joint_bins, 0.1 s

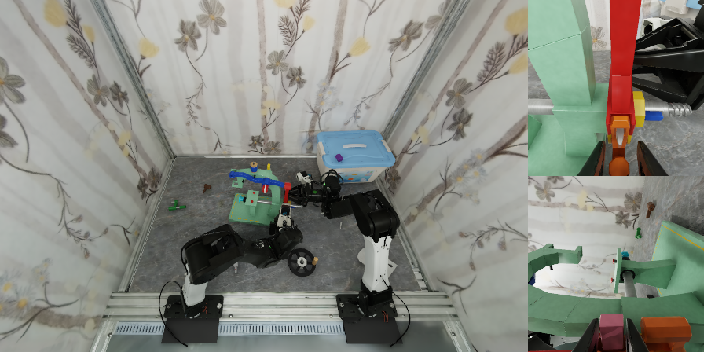R joints 14 123 57 62 -72 81, 394 -43 134, 7 100 -2, 9 -2 -100, 23. L joints -64 109 48 34 -52 -23, 310 -26 105, 95 -15 -27, -15 -99 1, 28. Camera -126 60 897, 63 0 -78, 0 -100 0

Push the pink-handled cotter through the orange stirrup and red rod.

128 128 128 128 128 128 61 128 128 128 128 128 128 75
